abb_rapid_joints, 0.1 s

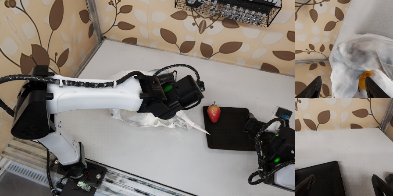R joints 0 87 12 59 -1 4, 359 -302 93, 96 1 -27, -1 -100 -6, 93. L joints -58 89 71 -40 -54 20, 307 71 215, 84 17 -51, -42 -39 -82, 67. Camera -117 3 710, 57 18 -80, 30 -95 0
T_ROB_R: MoveAbsJ [-0.4,86.8,12.2,59.3,-0.6,3.5], vmax, fine, tool0;
T_ROB_R: g_MoveTo 92.6;
T_ROB_L: MoveAbsJ [-57.5,88.8,71.2,-40.3,-53.7,19.6], vmax, fine, tool0;
T_ROB_L: g_MoveTo 67.4;

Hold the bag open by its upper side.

T_ROB_L: MoveAbsJ [-56.7,86.5,60.8,-29.0,-55.9,27.7], vmax, fine, tool0;
T_ROB_L: g_MoveTo 68.3;
